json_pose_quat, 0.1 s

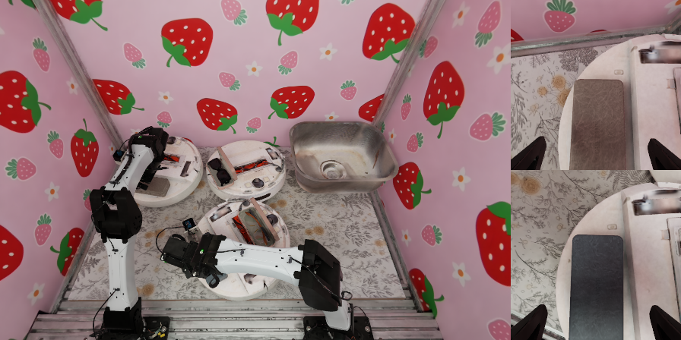R 185 98 135, 51 14 -85, 45 -88 12, 96. L 485 379 136, 16 56 -81, 98 -18 7, 96. Camera -132 -45 908, 65 -1 -76, -1 -100 1
{"right": {"position": [0.185, 0.098, 0.135], "rotation": [0.005, -0.931, -0.242, -0.274], "gripper": 0.096}, "left": {"position": [0.485, 0.379, 0.136], "rotation": [0.170, -0.725, -0.617, -0.254], "gripper": 0.096}}

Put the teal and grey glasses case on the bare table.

{"right": {"position": [0.186, 0.098, 0.117], "rotation": [0.005, -0.932, -0.237, -0.275], "gripper": 0.090}, "left": {"position": [0.487, 0.376, 0.117], "rotation": [0.168, -0.724, -0.618, -0.256], "gripper": 0.091}}
